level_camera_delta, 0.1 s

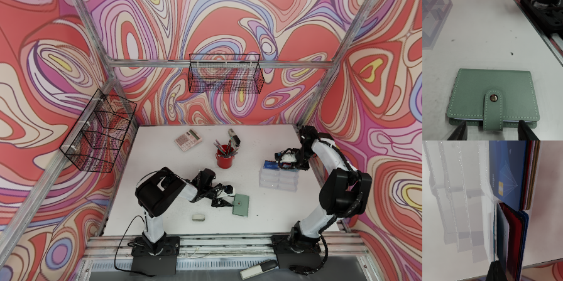R 423 758 455, 1 100 9, 15 -9 98, 0. L 103 848 311, 88 45 -15, -15 -2 -99, 43. Camera 888, 0 77 63, 100 -1 0

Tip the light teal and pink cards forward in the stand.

R499501493499500500500 L500500500500500500499
